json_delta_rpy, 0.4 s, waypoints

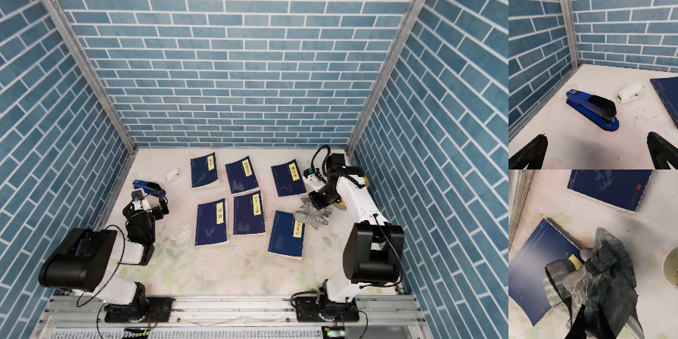R 324 -299 135, 21 16 -96, 48 -88 -5, 9. L 353 346 118, 93 32 -17, 32 -95 -3, 94. Camera -134 -58 887, 64 -1 -77, -1 -100 1

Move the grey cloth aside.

{"right": {"position": {"x": -76.1, "y": -143.1, "z": 1.5}, "rotation": {"roll": -1.2, "pitch": -3.2, "yaw": -32.1}, "grip": 0.00}, "left": {"position": {"x": 0.0, "y": 0.0, "z": 0.1}}}
